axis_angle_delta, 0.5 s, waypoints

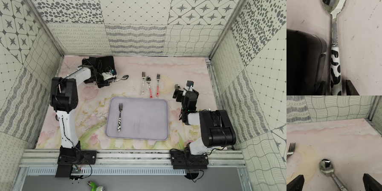R 389 -308 98, 93 -11 -36, -12 -99 -1, 87. L 487 196 19, 28 -35 -90, -92 -38 -14, 28. Camera -113 -36 929, 48 -2 -88, 0 -100 2

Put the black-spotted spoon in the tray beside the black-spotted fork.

right position: 0.0 0.0 0.0
left position: -1.3 -0.2 -0.7; rotation: -0.31 0.78 0.54 10.4; gripper: 0.0
